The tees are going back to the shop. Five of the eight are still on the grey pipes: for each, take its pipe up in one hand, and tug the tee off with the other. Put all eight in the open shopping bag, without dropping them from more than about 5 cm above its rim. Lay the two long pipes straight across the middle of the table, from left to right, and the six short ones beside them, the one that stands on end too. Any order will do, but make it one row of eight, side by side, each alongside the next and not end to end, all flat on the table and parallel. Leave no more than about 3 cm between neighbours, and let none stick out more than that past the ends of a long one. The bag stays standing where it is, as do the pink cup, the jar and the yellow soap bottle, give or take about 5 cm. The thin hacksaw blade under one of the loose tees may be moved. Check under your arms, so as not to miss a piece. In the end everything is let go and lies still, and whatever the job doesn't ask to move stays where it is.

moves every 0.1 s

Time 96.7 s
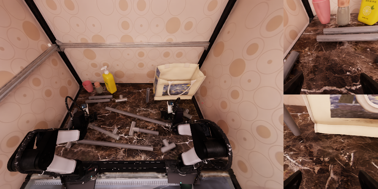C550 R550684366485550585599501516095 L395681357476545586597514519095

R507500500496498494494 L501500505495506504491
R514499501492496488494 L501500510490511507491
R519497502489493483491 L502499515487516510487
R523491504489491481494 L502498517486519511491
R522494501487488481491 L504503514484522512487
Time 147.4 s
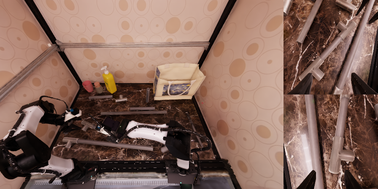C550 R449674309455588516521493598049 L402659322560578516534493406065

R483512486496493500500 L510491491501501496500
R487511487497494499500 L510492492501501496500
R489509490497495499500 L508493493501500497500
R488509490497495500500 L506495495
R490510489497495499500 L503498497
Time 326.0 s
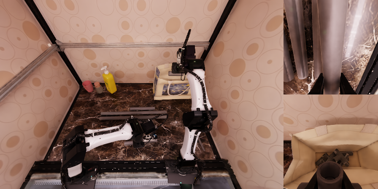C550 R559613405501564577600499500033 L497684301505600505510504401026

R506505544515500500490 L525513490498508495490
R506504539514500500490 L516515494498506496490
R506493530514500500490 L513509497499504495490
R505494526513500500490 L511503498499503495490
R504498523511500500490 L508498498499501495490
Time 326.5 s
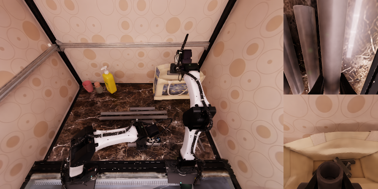C550 R560619414501559581600500499033 L501689299505600504504503400026

R504499520509500500490 L507497498499501495490
R504494518510501500490 L506497498499501495490
R504492517510501500490 L506497498499501495490
R504496516509501500490 L504496498499501496490
R504495515509500500490 L504495498499500497490
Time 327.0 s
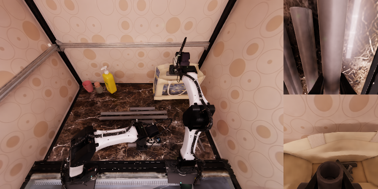C550 R560622417501557582600500499033 L501690299507600502504502400026

R504494515509500500490 L503494499
R503490513509500500490 L502494499
R504487511508500500490 L501494500
R504487510508500500490 L501494501
R504488509507500500490 L501495501
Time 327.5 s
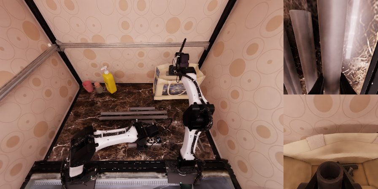C550 R560624419501555583600500499033 L502690298508600502503501400026

R504488508507500500490 L501495501
R504489508506500500490 L501497500
R503491507505500500490 L500498501
R502494505504500500490
R501496503
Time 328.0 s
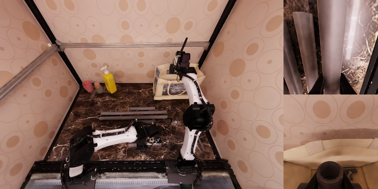C550 R561621420502551586600500498033 L502689299509600502503502400026

R500499502
hold
R500503499
R500503499
R500502499
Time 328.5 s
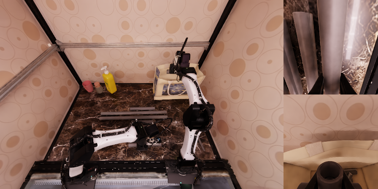C550 R561621421502550587600500498033 L502689299509600502503502400026

hold
hold
R499500499499500500534 L499504500
R499500499499500500534 L498509499500501502490
R499500499499500500529 L496514499499501503490
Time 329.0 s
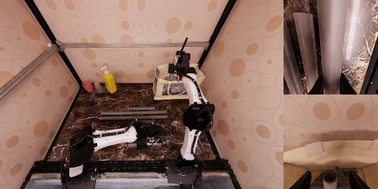C550 R561621421502550587600500498064 L502689299509600502503502400026

L494518498498501505490
R499495492 L493521498498500506490
R499489485 L492524497498501507490
R498488472500500500512 L492525497497501507490
R497487460501500500512 L491526497497501507490
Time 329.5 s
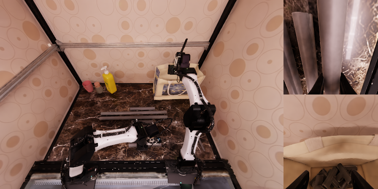C550 R561622419502553585600500498071 L502689299509600502503502400026

R497483452503500500509 L492524497497500507490
R496478454506500500500 L492522496498501506490
R496478458507500500500 L492521496498501506514
R496483460506500500500 L492521497498501506511
R498488474505501500500 L492521497498500506510
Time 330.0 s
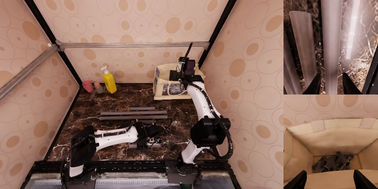C550 R561620399502553584600500498079 L502691299508600502503501400036

R497490487504501500500 L491521497498500506500
R497491497504500500500 L492519497498500506500
R497495499 L494512498498501504500
R497496499 L498500500500500501500
R497496499 L501491501501500498500
